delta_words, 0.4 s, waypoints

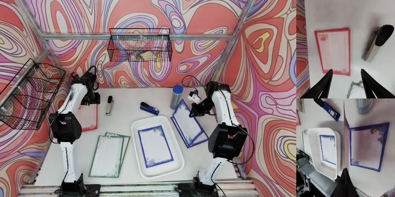R 251 699 449, -43 90 4, 87 40 27, 1. L -366 752 576, -18 96 19, 97 14 20, 66. Camera 883, 0 77 64, 100 0 0

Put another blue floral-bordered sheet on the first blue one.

R right 52 down 76 away 23 tipaway 1 ccw 3 tipright 3 close 1 L right 0 tipaway 0 open 1
